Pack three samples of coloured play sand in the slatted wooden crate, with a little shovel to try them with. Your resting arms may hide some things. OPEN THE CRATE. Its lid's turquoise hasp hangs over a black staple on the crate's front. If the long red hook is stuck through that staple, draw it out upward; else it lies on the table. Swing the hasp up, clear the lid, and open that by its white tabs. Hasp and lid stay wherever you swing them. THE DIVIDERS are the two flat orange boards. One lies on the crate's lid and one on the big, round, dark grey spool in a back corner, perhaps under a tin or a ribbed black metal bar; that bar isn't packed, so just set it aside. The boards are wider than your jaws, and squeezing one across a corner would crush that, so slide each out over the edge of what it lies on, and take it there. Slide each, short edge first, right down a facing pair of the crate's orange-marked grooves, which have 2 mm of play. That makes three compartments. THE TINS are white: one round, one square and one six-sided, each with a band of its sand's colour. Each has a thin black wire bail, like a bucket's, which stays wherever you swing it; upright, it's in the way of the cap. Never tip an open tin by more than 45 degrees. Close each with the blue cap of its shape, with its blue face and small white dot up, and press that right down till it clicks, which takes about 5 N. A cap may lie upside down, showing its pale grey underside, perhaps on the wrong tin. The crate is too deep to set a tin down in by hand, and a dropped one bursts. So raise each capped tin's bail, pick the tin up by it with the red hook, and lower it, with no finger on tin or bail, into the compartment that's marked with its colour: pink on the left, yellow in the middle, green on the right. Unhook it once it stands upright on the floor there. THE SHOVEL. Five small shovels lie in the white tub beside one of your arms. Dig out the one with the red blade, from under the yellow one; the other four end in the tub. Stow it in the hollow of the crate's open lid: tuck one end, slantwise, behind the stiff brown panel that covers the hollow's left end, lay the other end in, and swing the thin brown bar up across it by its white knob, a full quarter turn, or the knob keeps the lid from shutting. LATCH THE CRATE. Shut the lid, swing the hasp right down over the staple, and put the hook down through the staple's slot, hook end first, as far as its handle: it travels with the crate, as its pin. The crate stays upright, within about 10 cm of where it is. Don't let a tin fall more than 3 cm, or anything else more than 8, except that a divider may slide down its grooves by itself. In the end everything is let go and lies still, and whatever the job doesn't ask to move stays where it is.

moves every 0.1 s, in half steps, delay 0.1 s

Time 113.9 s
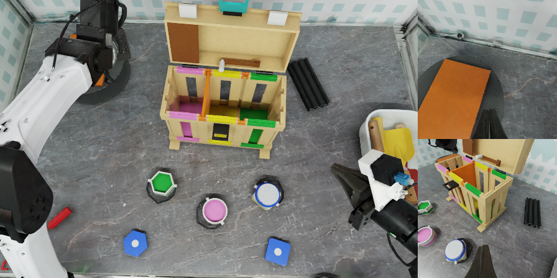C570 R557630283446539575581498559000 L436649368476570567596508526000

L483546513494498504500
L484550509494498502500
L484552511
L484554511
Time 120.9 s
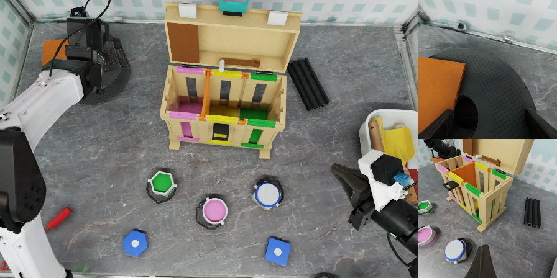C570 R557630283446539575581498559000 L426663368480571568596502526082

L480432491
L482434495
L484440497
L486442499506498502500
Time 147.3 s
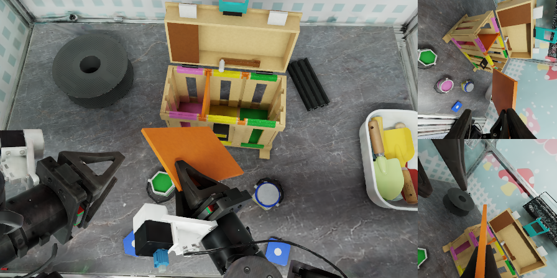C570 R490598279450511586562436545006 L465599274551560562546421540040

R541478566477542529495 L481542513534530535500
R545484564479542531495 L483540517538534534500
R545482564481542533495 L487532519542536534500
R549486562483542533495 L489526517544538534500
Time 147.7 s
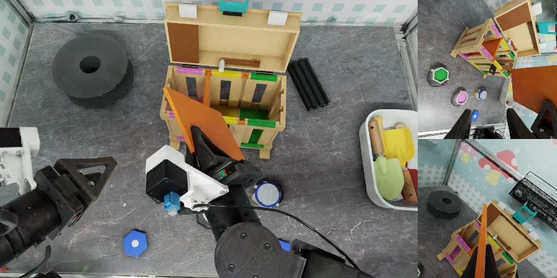C570 R496592289465512593580451536006 L460607276548560564563426522040

R549490562485542533495 L491522516545538532500
R551494558488542535495 L489524519545538532500
R553498556490542535495 L489524519546538534500
R554502554492542536495 L491522518546538534500
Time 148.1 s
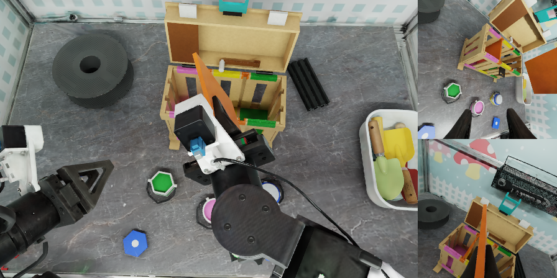C570 R503589298482512598592468521006 L455613278549555567575434499040

R554504554494542536495 L493520516548540534500
R556504552496540536495 L493524516546540534500
R556504552498540536495 L491524514548540534500
R552504550500538536495 L493520514547540532500
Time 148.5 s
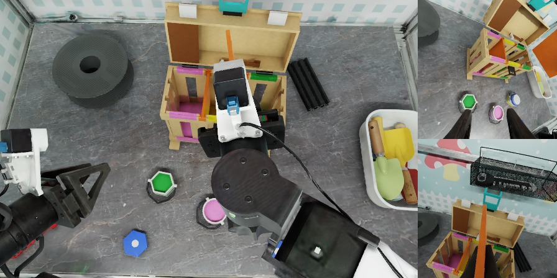C570 R511589306499512599599486503006 L452618280551551570583449477040

R546504548502534534495 L493520514547540532500
R530520549501522524495 L493520514548540534500
R518534551501514514495 L491522514548540534500
R510542550500508508495 L493520512545538532500
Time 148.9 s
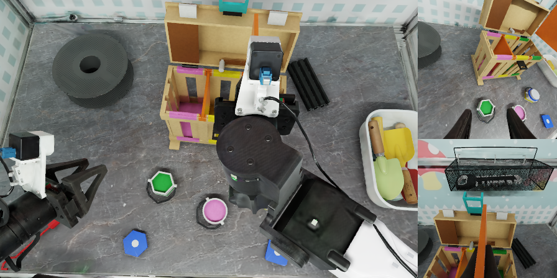C570 R518590313510512599599499490006 L448624283553547571585468458040

R502548546 L494516510541534528500
R498550538 L498512508537532524500
R495538528 L502502504527524517500
R495532524 L504502504523520513500
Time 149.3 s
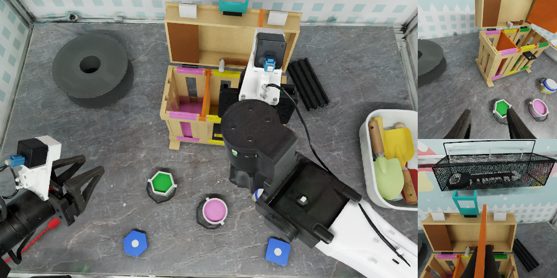C570 R519595319512512599599500488006 L445628284555543572583486445040

R497530522498500498495 L502504504519518511500
R499534522 L498510504514514509500
R499538522 L498512504512514509500
R499540520 L500512504512514507500
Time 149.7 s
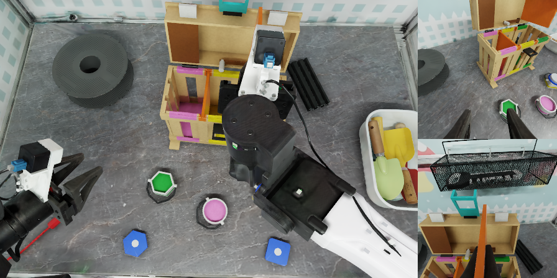C570 R519596321512512599599502488006 L444629285556541572580494441040

R501538520 L500514504510512508500
R501536520 L500514504510512508500
R499532516 L502510502508510506500
R497528512 L502506502506508504500
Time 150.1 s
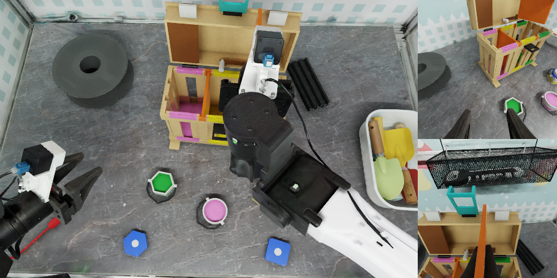C570 R519598323512512599599502488006 L443630286557541571579499438040

R496524510 L504504500504508502500
R498524508496502494495 L504504500504506500500
R498524508496502494495 L504504500
R500522508496502494495 L504504500
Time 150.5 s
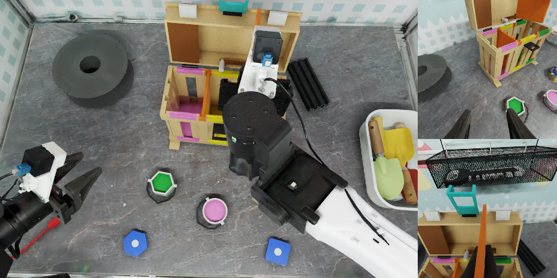C570 R519600323512513598599500488006 L443631286558540571578501437040

R502514504 L504502500
R504504502
hold
hold
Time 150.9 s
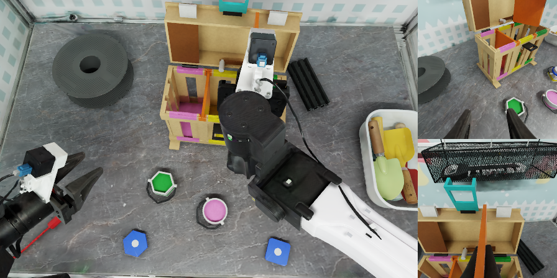C570 R519602324512514598599499488006 L444631286559539571577501436040

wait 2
R500502498
R500504498502500502495
R500510498
R500514500
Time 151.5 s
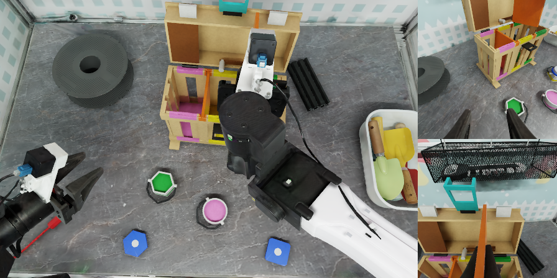C570 R519603324512514598599499488006 L444631286559539571577501436040

R498510500
R498508500
R498512500
R498514500
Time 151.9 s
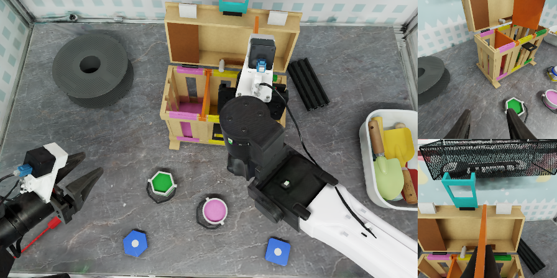C570 R519604324512513598599500488006 L444631286559539571577501436040

R498520502
R498522502
R498522502
R500518500502500500495
